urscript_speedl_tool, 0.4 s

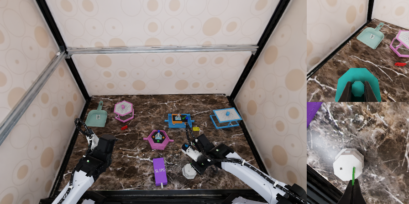R 210 818 299, -18 97 17, 69 0 72, 2. L -297 715 371, -51 50 69, 81 1 59, 18. Camera 907, -1 74 67, 100 1 0

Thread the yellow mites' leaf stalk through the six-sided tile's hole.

speedl(in_tool([0.012, -0.001, -0.072, 0.01, -0.03, -0.02]), a=5) # right
rq_move(255) # right
speedl(in_tool([0.000, 0.000, 0.000, 0.00, 0.00, 0.00]), a=5) # left
rq_move(255) # left
